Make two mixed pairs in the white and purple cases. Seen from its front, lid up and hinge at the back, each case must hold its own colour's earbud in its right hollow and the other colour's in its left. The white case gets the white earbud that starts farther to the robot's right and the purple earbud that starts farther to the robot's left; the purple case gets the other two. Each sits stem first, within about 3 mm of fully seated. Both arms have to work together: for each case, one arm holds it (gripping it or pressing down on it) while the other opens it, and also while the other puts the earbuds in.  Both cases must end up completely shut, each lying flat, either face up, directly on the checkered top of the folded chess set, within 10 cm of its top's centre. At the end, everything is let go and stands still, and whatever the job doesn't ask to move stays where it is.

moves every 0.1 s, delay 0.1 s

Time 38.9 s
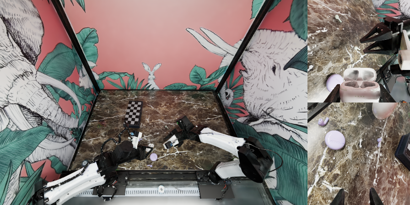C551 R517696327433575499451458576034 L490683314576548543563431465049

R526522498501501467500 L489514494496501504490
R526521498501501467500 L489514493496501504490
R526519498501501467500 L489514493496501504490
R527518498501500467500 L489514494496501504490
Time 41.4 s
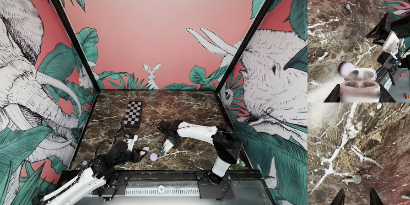C551 R529708328508600505432501573034 L483688311574554539566432468049

R506510505515502484500
R508511508517503482500
R508509510516504485500
R508508510514504488500
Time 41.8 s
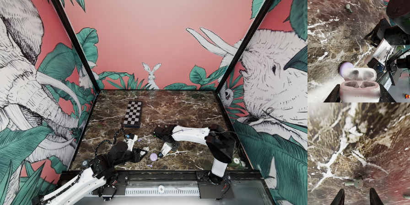C551 R530712328522596517432503573034 L483688310574554539566432469049

R506507508510504493500
R504507506507502496500
R501506504505501498500
R500508503503501500500
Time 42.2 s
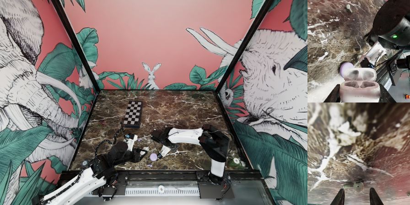C551 R531715329530592524434502575034 L483688311574554539566432469049

R500510501
R500511501
R502509500
R503507499
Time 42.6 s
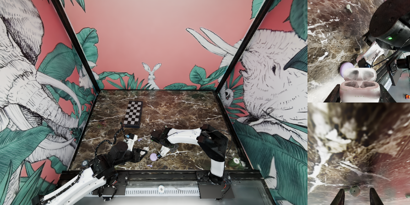C551 R530716330530592525435500576034 L483688311574554539566432469049

R504505499
R504505499
R504505498
R504505498
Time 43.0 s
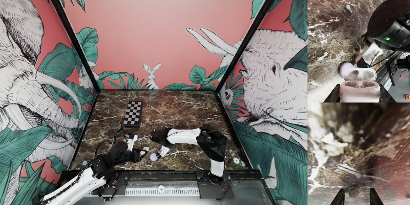C551 R530716330530592525435500576034 L483688311574554540566432469049

R504504499
R502502500
hold
hold
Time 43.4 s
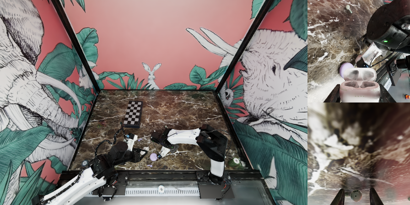C551 R531717330530592526435500576034 L483688311574554540566432469049

hold
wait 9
R501500499
R501500499500500499477
R501500499500500500477
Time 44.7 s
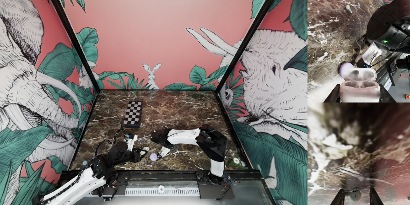C551 R531717330530592526435500576034 L483688311574554540566432469049

R501499499499500499487
hold
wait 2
R501487499500500500506
R501475499
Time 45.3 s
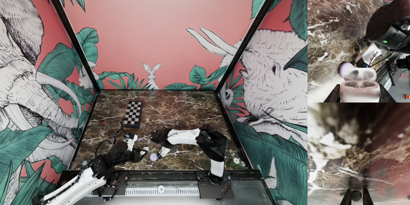C551 R531717330531591527435500576015 L483688311574554540566432469049

R498469501501502503500
R492464505503504508500
R488468509505509515500
R487476511506513519500
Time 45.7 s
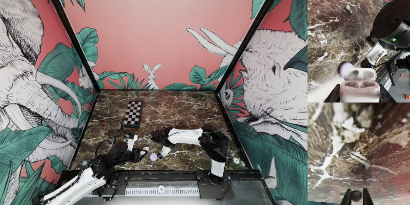C551 R532713329531592524436502577015 L483688311574554540566432469049

R487484512507516522500
R486489513507517524500
R484491514508518525500
R480490516509518527500
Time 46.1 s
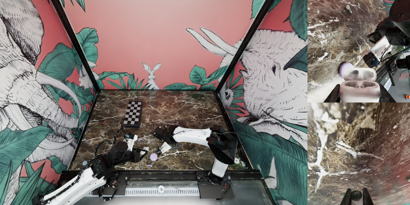C551 R531710330521595524448490585015 L483688311574554540566432469049

R478489517510519528500
R478489518510519529500
R477487519510519529500
R476486521510519529500
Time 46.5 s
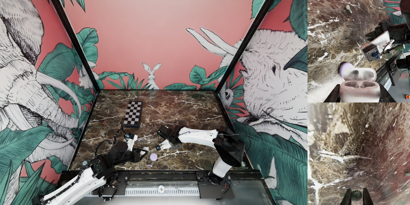C551 R529711331509596526464479591015 L483688311574554540566432469049

R475485521510519530500
R474485522511520530500
R474484522511520530500
R473482523511520531500
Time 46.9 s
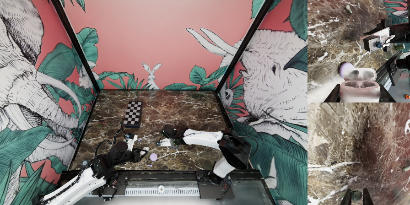C551 R527713333494595531488469594015 L483688311574554540566432469049

R474480524512520531500
R474478525512520532500
R473477526513520532500
R473475527513520532500
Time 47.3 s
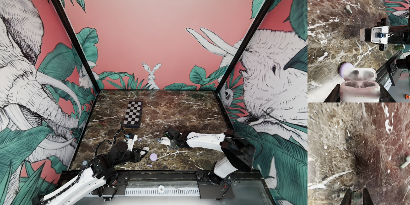C551 R524714335482591538511464593015 L483688311574554540566432469049

R473474527513520533500
R474474527513521533500
R475474527513521532500
R476474526513521532500
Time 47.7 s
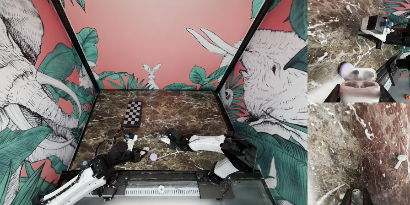C551 R521714338471583547535464586015 L483688311574554540566432469049

R477474526513521531500
R477474526513521531500
R477474526513521531500
R479474526513521531500
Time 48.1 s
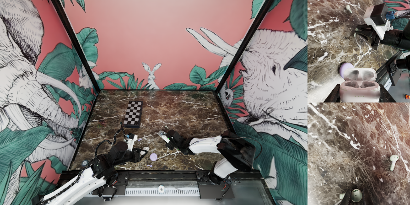C551 R518714342464574557557469576015 L483688311574554540566432469049

R481474525513522531500
R482473524513522531500
R483473523513522532500
R484472523513522532500
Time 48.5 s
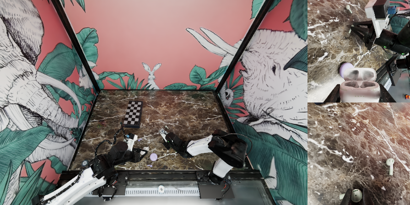C551 R514714346462562568575478562015 L483688311574554540566432469049

R487474521513520530500
R489476518512519527500
R492482514510515522500
R495486510509511517500
